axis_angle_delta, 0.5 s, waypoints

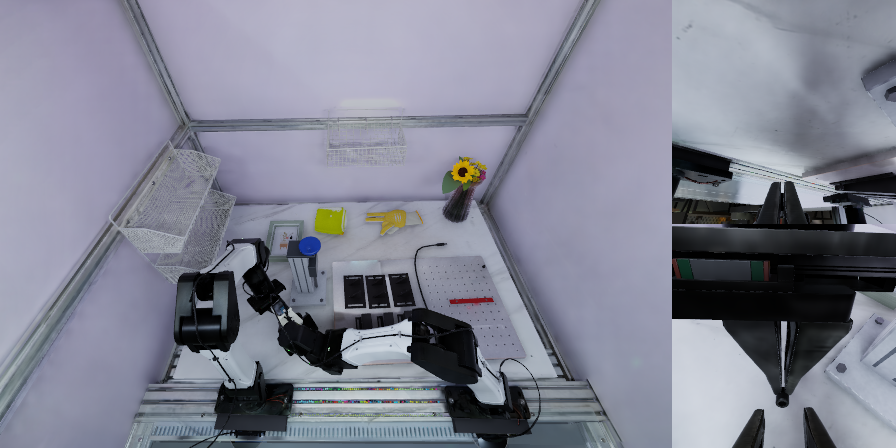R 184 235 89, 61 60 -52, 71 -70 2, 23. L 211 263 77, -34 -31 -89, 70 -72 -1, 3. Camera -117 64 879, 65 3 -76, 2 -100 -3

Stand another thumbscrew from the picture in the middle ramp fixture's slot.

right position: 0.9 1.0 -0.8; rotation: 0.35 0.61 -0.71 0.2
left position: 0.0 0.0 0.0; rotation: -0.71 0.31 0.63 0.3; gripper: 0.0
